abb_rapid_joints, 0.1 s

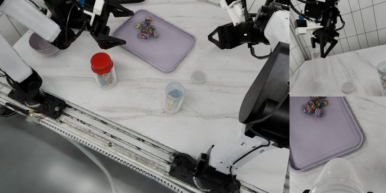R joints 2 98 76 -39 -38 -39, 399 -182 170, 34 63 -69, 81 -57 -13, 55. L joints -15 91 23 77 65 8, 264 75 215, 17 -98 8, -94 -18 -28, 88. Camera -134 -173 681, 41 19 -89, 42 -91 0
T_ROB_R: MoveAbsJ [2.3,98.2,76.1,-39.5,-38.3,-39.0], vmax, fine, tool0;
T_ROB_R: g_MoveTo 55.2;
T_ROB_L: MoveAbsJ [-14.9,90.6,23.0,77.4,64.8,7.8], vmax, fine, tool0;
T_ROB_L: g_MoveTo 88.1;

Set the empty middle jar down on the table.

T_ROB_R: MoveAbsJ [-0.5,104.4,84.3,-45.7,-32.0,-40.0], vmax, fine, tool0;
T_ROB_R: g_MoveTo 50.7;
T_ROB_L: MoveAbsJ [-14.9,90.0,22.6,77.1,64.3,8.0], vmax, fine, tool0;
T_ROB_L: g_MoveTo 88.5;
